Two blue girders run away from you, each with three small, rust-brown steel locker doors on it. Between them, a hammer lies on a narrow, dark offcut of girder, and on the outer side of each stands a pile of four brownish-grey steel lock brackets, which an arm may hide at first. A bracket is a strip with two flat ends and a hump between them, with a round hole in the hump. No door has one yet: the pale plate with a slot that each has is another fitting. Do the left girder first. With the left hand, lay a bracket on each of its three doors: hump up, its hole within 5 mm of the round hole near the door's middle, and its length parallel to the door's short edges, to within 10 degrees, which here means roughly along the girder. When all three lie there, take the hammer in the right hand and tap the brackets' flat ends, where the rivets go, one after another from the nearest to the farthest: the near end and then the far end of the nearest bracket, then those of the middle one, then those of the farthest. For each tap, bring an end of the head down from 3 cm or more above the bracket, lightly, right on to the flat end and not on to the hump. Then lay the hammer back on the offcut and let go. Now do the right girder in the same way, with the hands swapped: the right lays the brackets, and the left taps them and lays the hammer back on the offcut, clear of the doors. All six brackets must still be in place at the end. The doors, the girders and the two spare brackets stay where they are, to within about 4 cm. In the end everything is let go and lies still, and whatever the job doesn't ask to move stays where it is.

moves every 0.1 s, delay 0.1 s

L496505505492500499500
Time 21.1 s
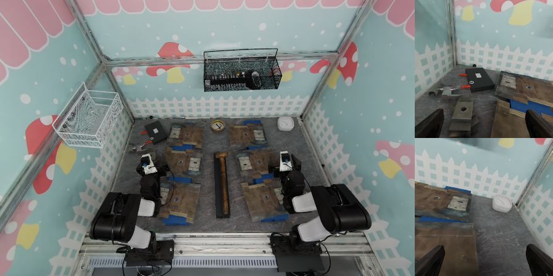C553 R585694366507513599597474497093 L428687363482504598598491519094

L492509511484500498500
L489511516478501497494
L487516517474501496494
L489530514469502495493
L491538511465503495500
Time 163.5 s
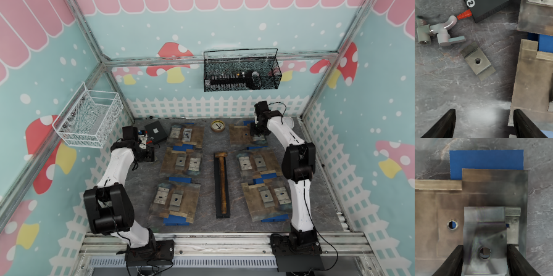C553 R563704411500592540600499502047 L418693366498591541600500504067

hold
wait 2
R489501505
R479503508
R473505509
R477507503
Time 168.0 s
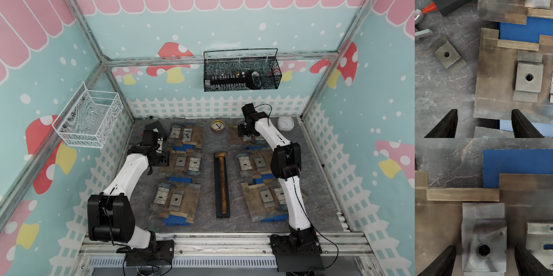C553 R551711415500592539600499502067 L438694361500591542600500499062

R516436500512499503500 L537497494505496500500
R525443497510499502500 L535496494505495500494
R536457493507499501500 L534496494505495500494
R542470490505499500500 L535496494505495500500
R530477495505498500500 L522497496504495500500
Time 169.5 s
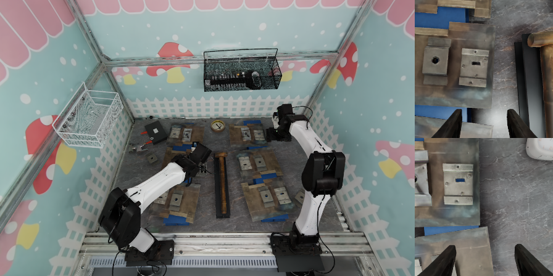C553 R583694392500593536600500501067 L481694351501587549600500497052

R525484478507497500500 L534501499505496501500
R520482487508497500500 L527502498503497501500
R519482488508497500500 L524503498503496501494
R518486485508496500500 L526503499504495501494
R519490478507496500500 L531504498504496501500
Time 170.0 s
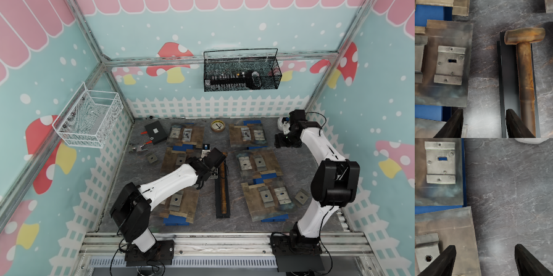C553 R591694381499593535600500502067 L493695350501586552600500497048

R517488484507497500500 L526505496503497501500
R513486490508497499500 L519505498503497501500
R509488494508496499500 L515503500503496501500
R508491492507497499500 L515503501503496502500
R509490494507498499500 L515503501503497502500
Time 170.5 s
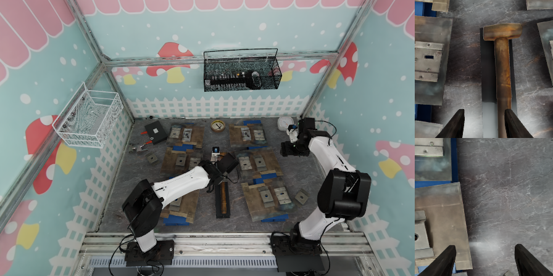C553 R596695370498594534600501503067 L504697347501584554600500498047

R507489498508498499500 L512504500503498502500
R506488500508497500500 L507503500502498502500
R506488501508497500500 L506502501502498502500
R506488502507498499500 L507501502502498502500
R505489502507498499500 L507502501502498502500
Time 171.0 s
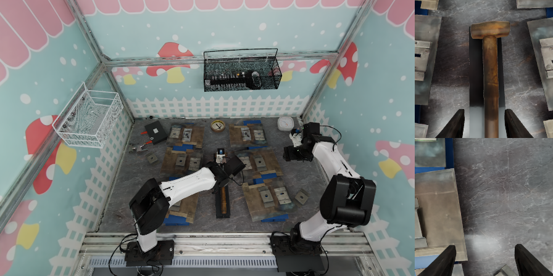C553 R598696365497594534600501504067 L509698347501584555600500498047

R505489502507498499500 L506503500502498503500
R505489503507498499500 L503503500502498503500
R504488506507498499500 L500502501501498503500
R502487509507498499500 L498502501501498503500
R502487509507498499500 L497501502501498503500
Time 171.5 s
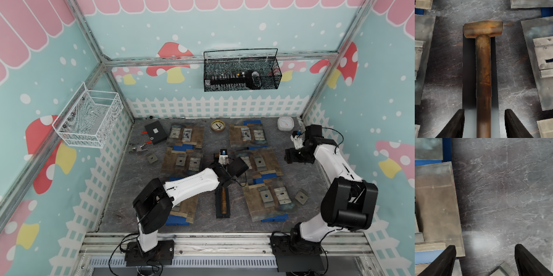C553 R599696363497594534600501504067 L512699346502583555600499498047

R502487509507499499500 L497502502501498503500
R502488509507499499500 L497502502501498503500
R502489508506499500500 L498502501
R502492506504499500500
R501496504
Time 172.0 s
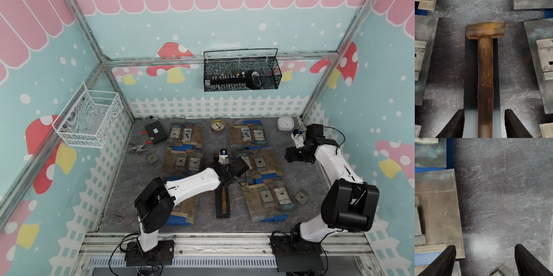C553 R600694365497592539600501505067 L511699347499583556600501500047

R500497503
R500497502
R500498502
R500498502
R500498502
R500498501
hold
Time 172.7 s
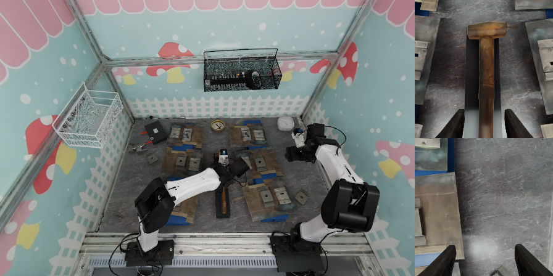C553 R600693365497592540600501506067 L511699347498583556600502500047

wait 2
L501510497
L502518495
L501524494
L500525494
L499521499
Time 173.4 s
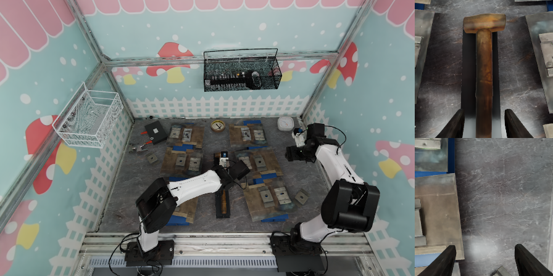C553 R600693366497592540600500506067 L512703345498583556600502499047

L500516504
L499513506
L498513506
L497513504
L496514505
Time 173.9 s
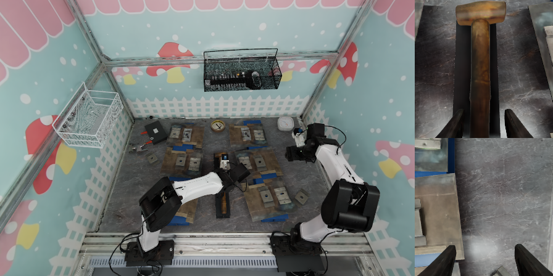C553 R600693366497592540600500506067 L513708346499583556600501499047

L495513505
L495511505
L494509503
L494507502
L494507502
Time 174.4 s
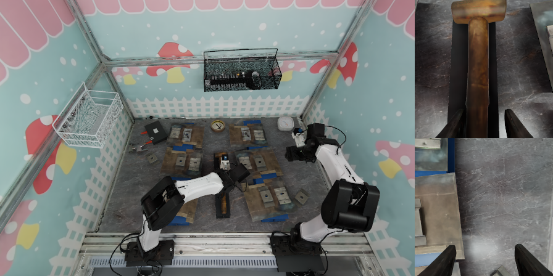C553 R600693365497592540600501506067 L513710346499582557600501500047

L494506501
L494506501
L494505501
L497503501
hold
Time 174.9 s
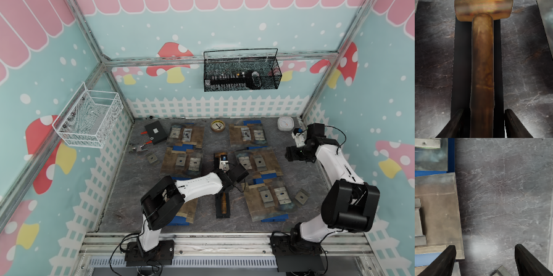C553 R600693365497592540600501506067 L512711347498583556600502500047

hold
hold
hold
L500501499500501500460
L500500499500501500460
